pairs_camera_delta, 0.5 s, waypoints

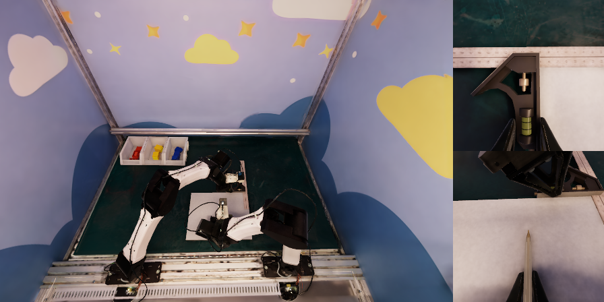R -19 299 895, 0 -17 98, 100 5 1, 7. L 20 194 983, 48 58 66, 2 74 -67, 27. Camera 891, 3 -67 -74

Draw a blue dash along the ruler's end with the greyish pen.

R: position x=+21 y=-27 z=-30 rotation rx=-5.1 ry=-3.8 rz=-13.1 grip=-7 | L: position x=+0 y=+0 z=+0 grip=-27
